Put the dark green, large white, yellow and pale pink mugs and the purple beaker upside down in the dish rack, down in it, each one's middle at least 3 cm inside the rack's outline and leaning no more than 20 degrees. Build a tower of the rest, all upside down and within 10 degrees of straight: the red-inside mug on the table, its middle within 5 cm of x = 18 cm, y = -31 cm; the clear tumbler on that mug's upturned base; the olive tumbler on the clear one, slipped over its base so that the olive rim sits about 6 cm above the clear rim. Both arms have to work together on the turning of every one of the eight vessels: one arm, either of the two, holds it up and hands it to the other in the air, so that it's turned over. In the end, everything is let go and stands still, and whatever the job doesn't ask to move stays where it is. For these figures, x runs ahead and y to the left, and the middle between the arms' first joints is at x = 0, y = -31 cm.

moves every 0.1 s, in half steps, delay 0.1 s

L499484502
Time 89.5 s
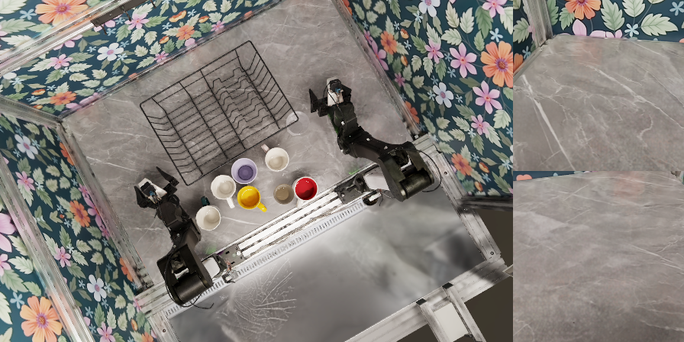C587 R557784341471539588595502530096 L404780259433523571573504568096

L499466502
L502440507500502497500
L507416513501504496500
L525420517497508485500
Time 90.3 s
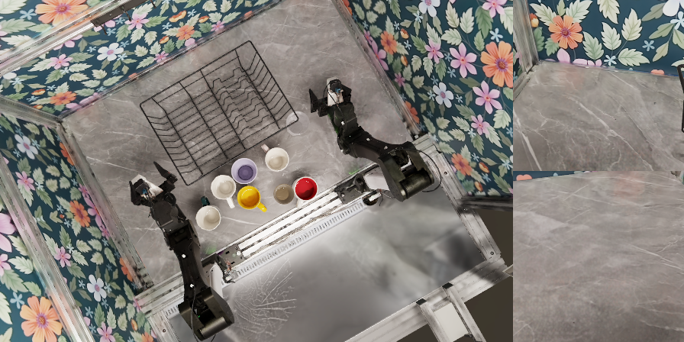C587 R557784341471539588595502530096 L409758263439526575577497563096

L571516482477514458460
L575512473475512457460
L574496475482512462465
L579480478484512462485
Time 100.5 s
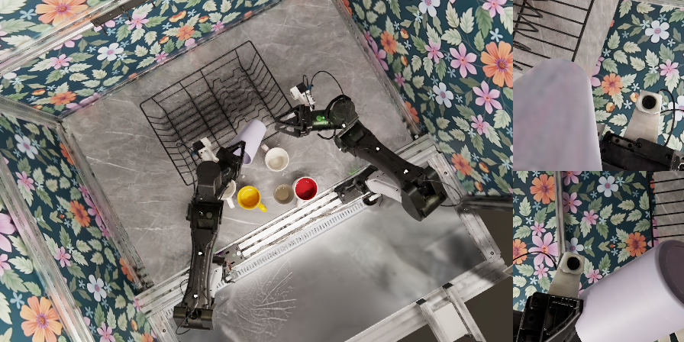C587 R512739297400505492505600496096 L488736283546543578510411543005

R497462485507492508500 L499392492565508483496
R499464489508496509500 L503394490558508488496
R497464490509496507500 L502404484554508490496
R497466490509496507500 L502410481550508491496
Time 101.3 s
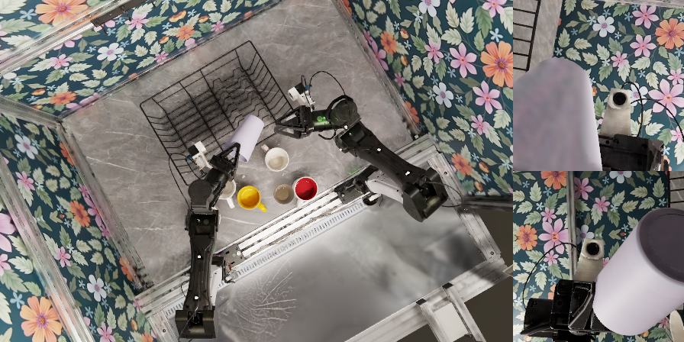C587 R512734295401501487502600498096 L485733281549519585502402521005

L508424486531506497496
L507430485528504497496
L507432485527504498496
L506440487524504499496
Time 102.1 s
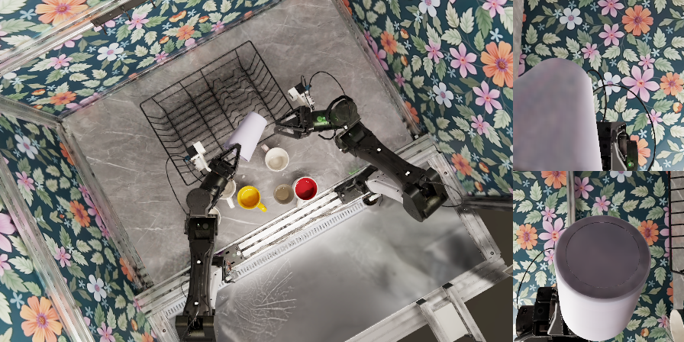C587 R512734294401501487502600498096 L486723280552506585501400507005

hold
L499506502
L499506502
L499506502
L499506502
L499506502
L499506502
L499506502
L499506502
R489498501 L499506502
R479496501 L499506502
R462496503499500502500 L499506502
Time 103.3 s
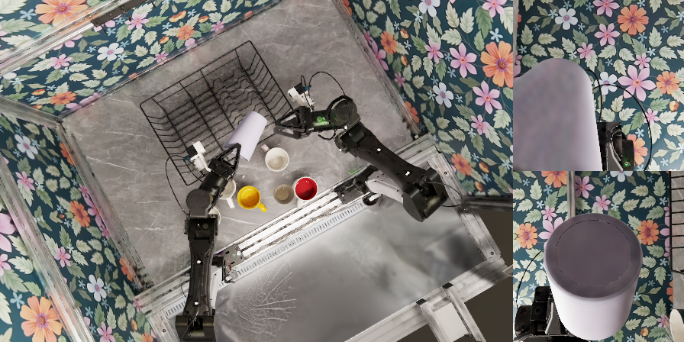C587 R511733294401501486501600498096 L486722280552505585501400505005

R451502507 L499506502
R441508509494506498500 L499506502
R438506510494508498500 L500504500
R438504510496508499500 L500504500
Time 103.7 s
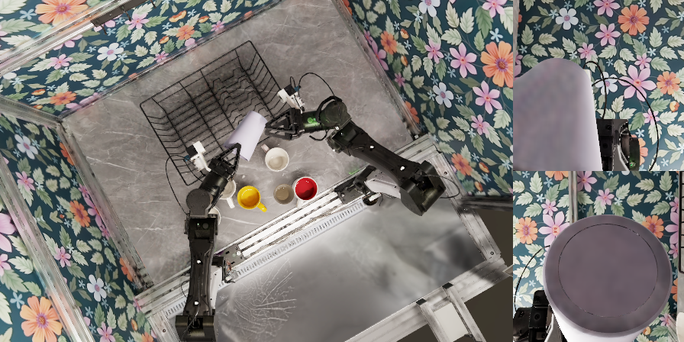C587 R504732292401500483500600499096 L486722280552505585501400506005

R437506511496508499500
R442510512496508499500
R447510512496508499500
R457510512497508498500
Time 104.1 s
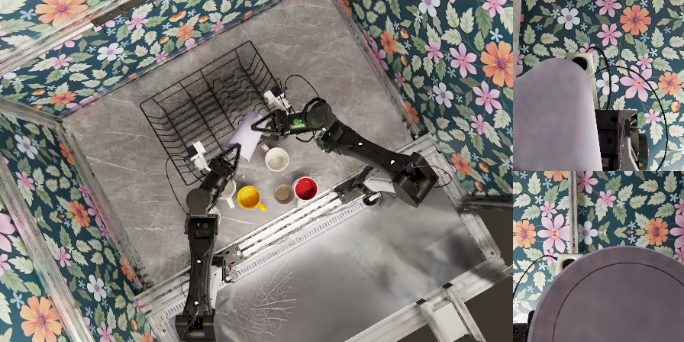C587 R494732291401500484500600499096 L486723280552506585501400506005

R466508511497508498500
R477510513497508498500
R486512512497506498500
R491512511497504498500
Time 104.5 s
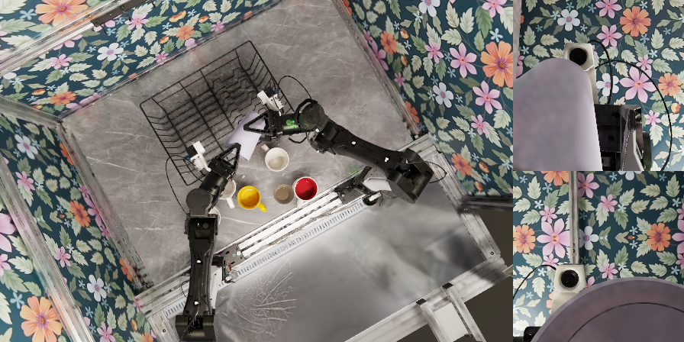C587 R490731291401500485500600499096 L486723280551506586501400506005

R493512512497504498500
R491512511497504498460
R493512512497504498460
R495504506497502500460 L503506500
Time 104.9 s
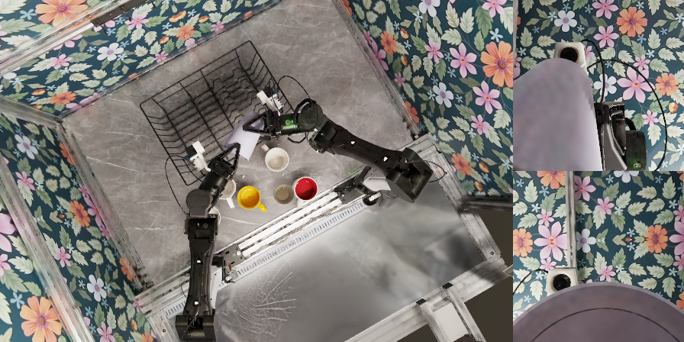C587 R489733292401501486501600498076 L486722280551505586501400505005

R498498506500502500460 L503506500
R498498506500502500460 L503506500
R499498504500502500460 L503506500
R499498504 L503506500
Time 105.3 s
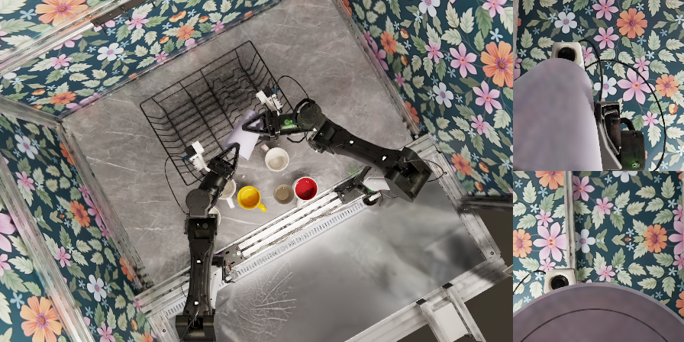C587 R489733292401501486501600497073 L485722280551505586501400505005

R499498504 L501504498
R499498504 L501504498497502500538
R499498504 L503504500497502500538
L501502498499502502526
R502502497 L500494500
R504504495 L499490502
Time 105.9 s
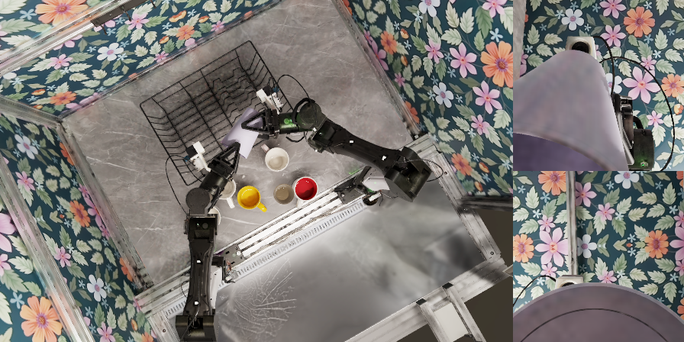C587 R488732293401501488501600498073 L486724280552507585501400508041

R504504495 L499490502
R502504494 L499490502
R502504494 L499490502
R502504497 L499490502
R508504506 L490488487
R510504516 L481488472
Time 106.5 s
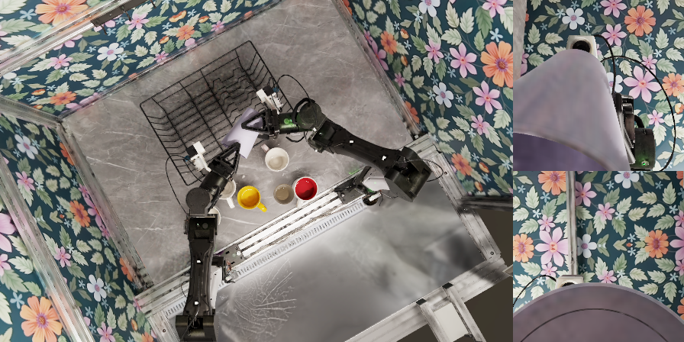C587 R488732293401501488501600498073 L486724280552508585501400508041

R505504532506502499490 L471492454501498498500
R498504547511506499490 L464500436497498500500
R475502557522510495490 L475526439484500498500
R459500562532512492490 L486546450471502498500
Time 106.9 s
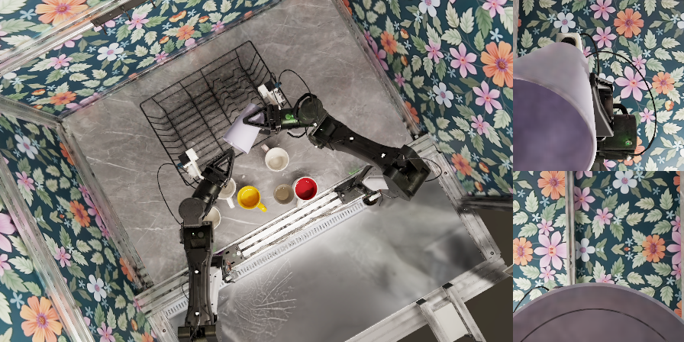C587 R489733298401501489501600500073 L481720274550504586501400504042

R443502562542516490490 L506572477456502498500
R438512565547520486490 L516588492446500498500
R436524564551522481490 L524590499442500499491
R434530560550520479490 L527586498441498504491
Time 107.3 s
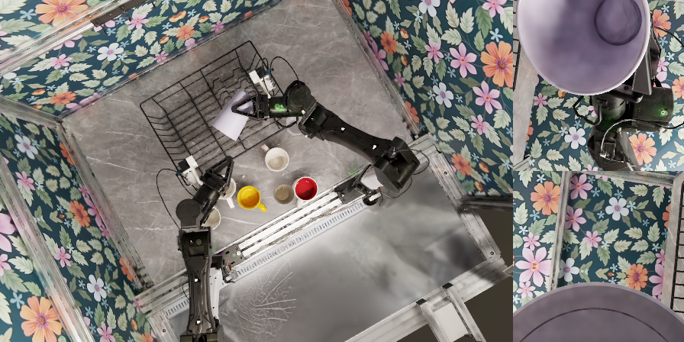C587 R481732308400506496505598519073 L481727270552518584500402521040

R436532551551518474490 L525588492440496508494
R437532550551518474490 L522588485439494513500
R441536548552516473490 L519590477441494517500
R445540546552514470490 L515590468440494521500
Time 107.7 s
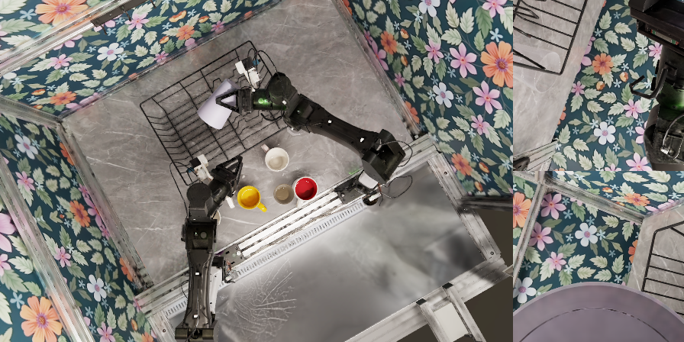C587 R470734316401515506516590541073 L487737270552541575504411546033

R448546543552512467490 L512588459440496524500
R450546540552512467490 L510586452440496527500
R454548535550510466490 L505580443442498528500
R457550535551508464490 L503578436442500531500
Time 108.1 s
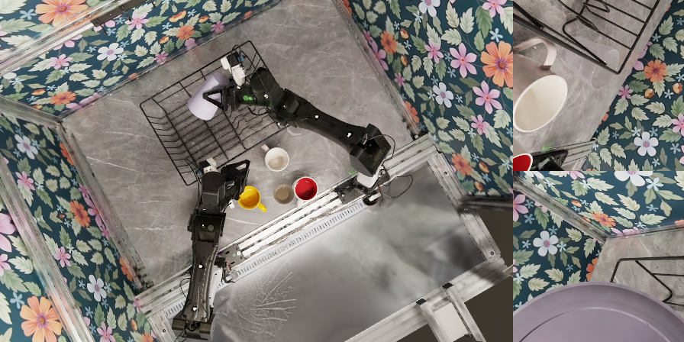C587 R462738323404524516529574561073 L492747267548563561513426566033

R461550533550506463490 L496572428444500535500
R462550531548504462490 L494566424446502536500
R466552527547502461490 L488560416446504539500
R468552523547502461490 L482556414446504542500
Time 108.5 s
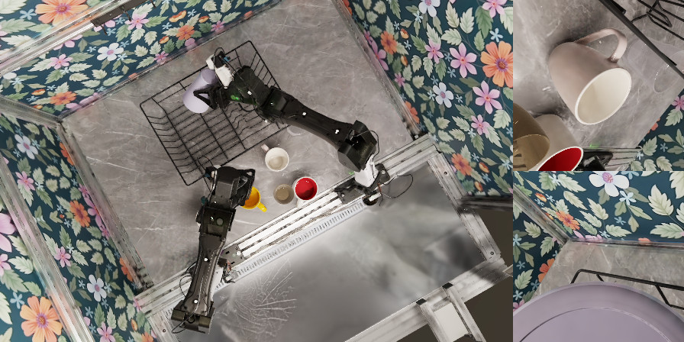C587 R455743328409533525540552575073 L495754260540581543524445580033

R472556519546500458490 L477548410448506543500
R473558517546500458490 L472542406449508544500
R478554515542498460490 L467532407451508545500
R484550513537498463490 L463526412455508543500
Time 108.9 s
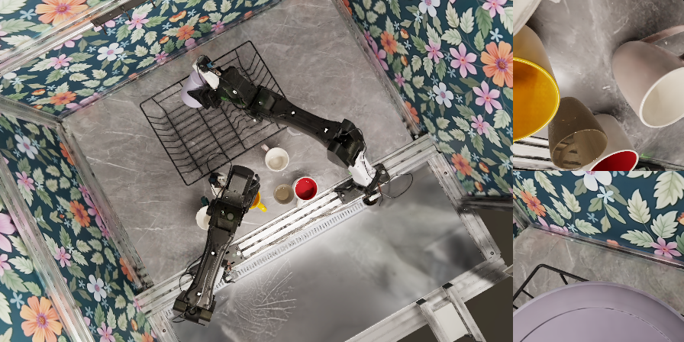C587 R450748331415542532545527585073 L496759251527593524536467587033

R490542510529498470490 L464520423462506538500
R495534506522498476490 L462516429464506535500
R495526503517500482490 L464510436469506532500
R494522501512500484490 L465506441472504529500
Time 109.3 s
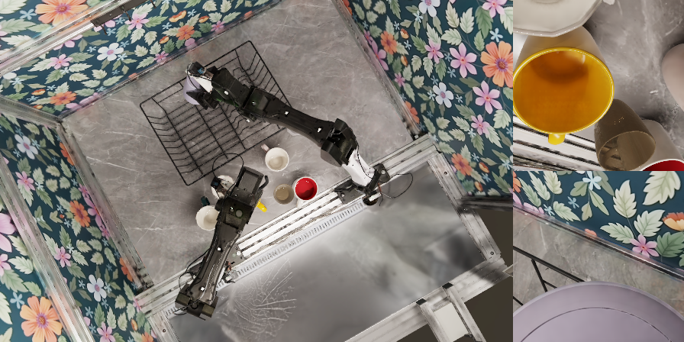C587 R449753333420548537546509588073 L494761244515598510544484588033

R493520499510500487490 L467506445475504528500
R491518498509500489490 L469506452477502525500
R492518497505500491490 L471504454478504524500
R494518495502500494490 L469502452478504524500
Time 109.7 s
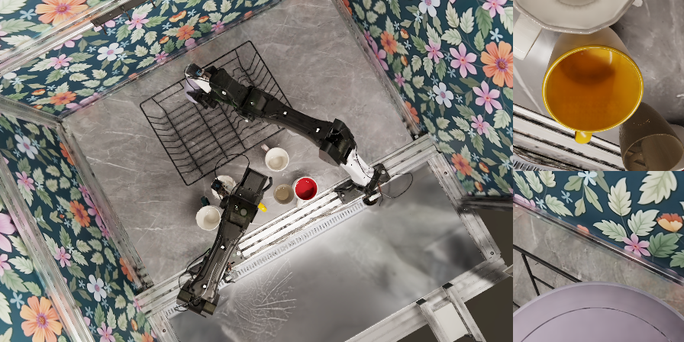C587 R448753334422549539546502589073 L493761241508600504548493588033

R494516495 L468500454478504524500
R494516495 L471502459481502521500
R494516495 L472502465482500519500
R494514495 L475502467485500516500
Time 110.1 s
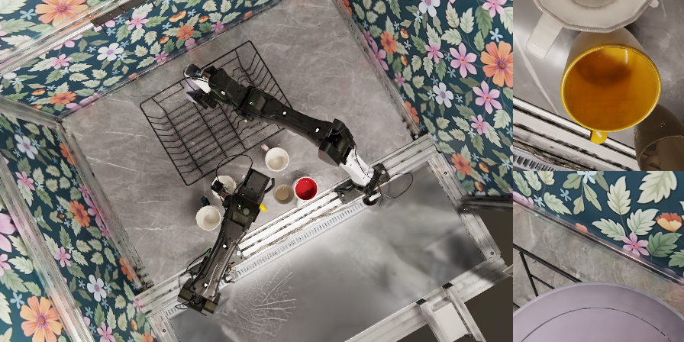C587 R448754334423550539546501589073 L492761239504600500550498587033

R495508496 L475502470486500514500
R498502499 L478502470486500514500
R502494501 L478502470486500514500
R500494503 L480502474488500511500
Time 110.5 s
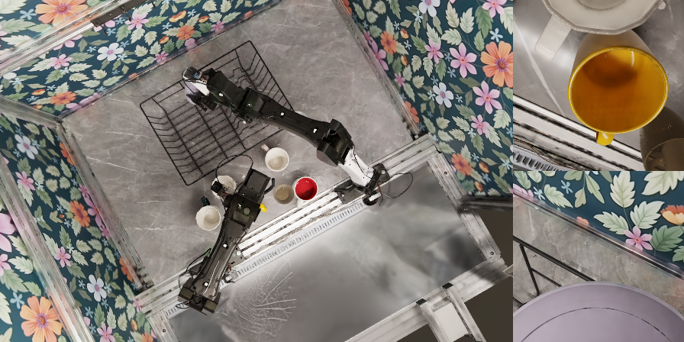C587 R447756333424551539546501589073 L492761238502600498550501586033

R502494501 L483502479491498508500
R502494501 L488500486495498506500
R502494501 L493500492
R502494501 L498500496
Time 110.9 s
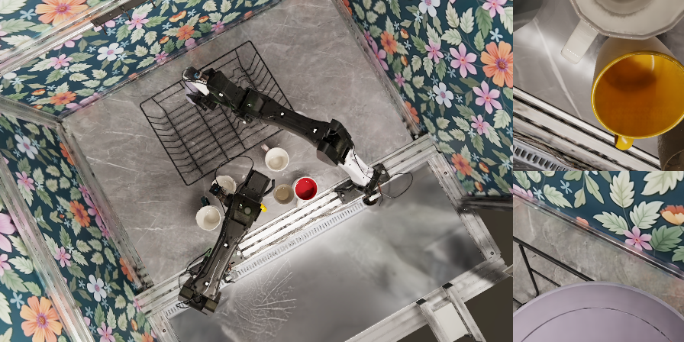C587 R448756333424551539546501589073 L490761235497600494550506586033

R502494501
R502494501
R502494501
R502494501
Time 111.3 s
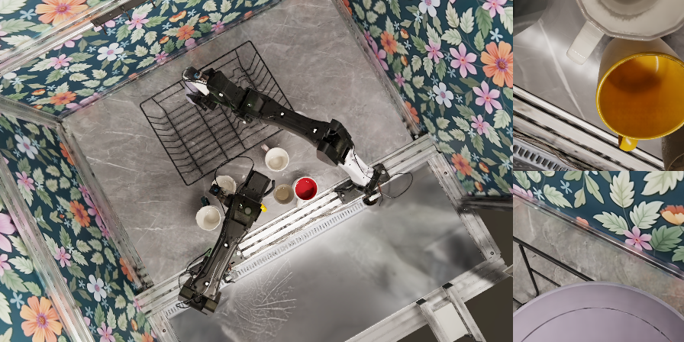C587 R448756333424551539546501589073 L489761235497600494550507586033

R498512506500500497490
R494530508498500496490
R491560511496500492490
R490590515493500487490
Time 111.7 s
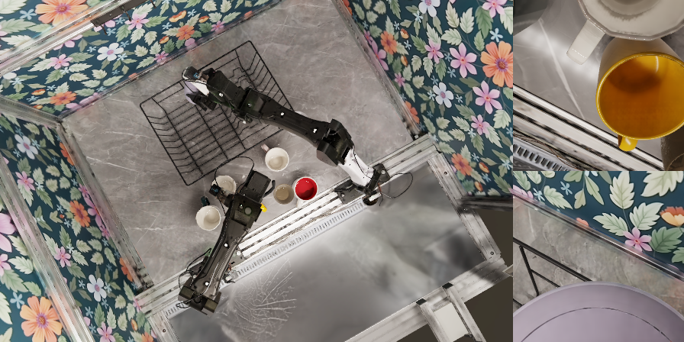C587 R447756333423551539546501589073 L489761235497600494550507586033

R490612515491500483490
R492614514491500483490
R495594509492500484490
R499572507494500488490
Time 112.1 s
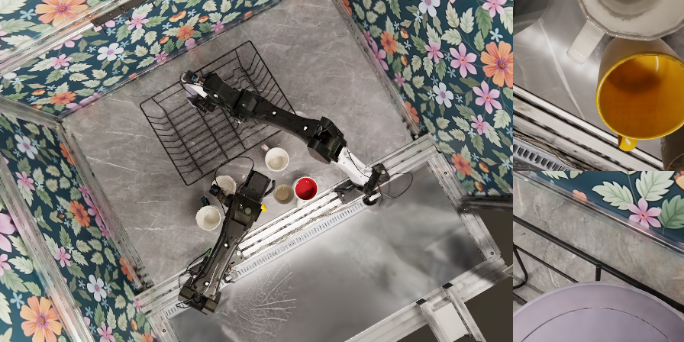C587 R445771334427558537546501589073 L489761235497600494550507586033

R501552506495500491490
R502542504496500492490
R503540505496500492490 L497518500
R503542505496500492490 L494536501
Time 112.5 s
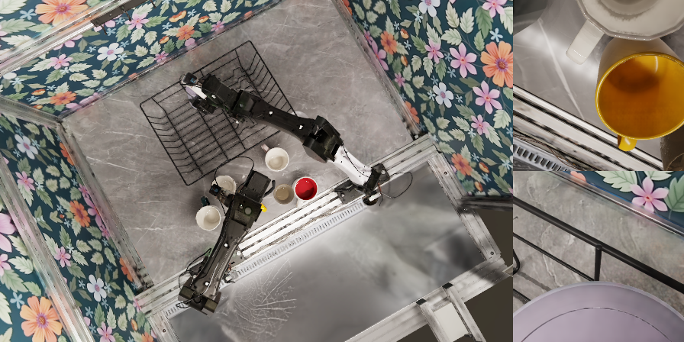C587 R445776334429560536546500589073 L489761235497600494550507586033

R505538504495500493490 L491560498
R505532504495500493490 L490570503
R505528504497500495514 L494576508505502497500
R505528504497500495514 L494578513507502495500
